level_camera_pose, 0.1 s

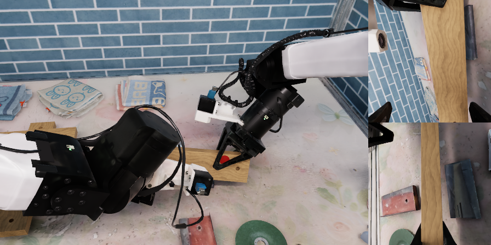R 82 468 414, -62 72 -30, 5 42 91, 18. L -44 409 378, 20 54 82, -21 84 -50, 93. Camera 561, 2 66 75, 100 -3 0
R520617354438572470505542591018 L489602345520554582479584450093

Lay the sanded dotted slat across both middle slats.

R517609354430563467502548588000 L491601348520552583482585451094
